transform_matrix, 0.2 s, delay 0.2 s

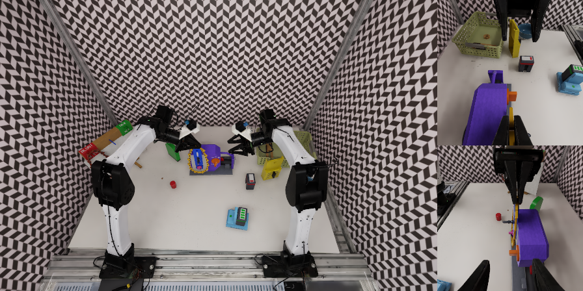R 403 -94 238, 0 92 -40, 100 0 0, 48. L 419 47 227, -1 -86 -51, -100 -2 5, 4. Camera -111 -40 878, 63 0 -78, -1 -100 0
right matrix: 0.000 1.000 -0.004 0.403 0.401 0.003 0.916 -0.094 0.916 -0.002 -0.401 0.238; gripper: 0.048
left matrix: 0.054 -0.999 -0.007 0.419 -0.506 -0.022 -0.862 0.047 0.861 0.050 -0.507 0.227; gripper: 0.004

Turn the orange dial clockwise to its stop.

right matrix: 0.000 1.000 -0.004 0.403 0.401 0.004 0.916 -0.094 0.916 -0.002 -0.401 0.238
left matrix: 0.054 -0.999 -0.007 0.419 -0.506 -0.021 -0.862 0.047 0.861 0.050 -0.506 0.228; gripper: 0.016
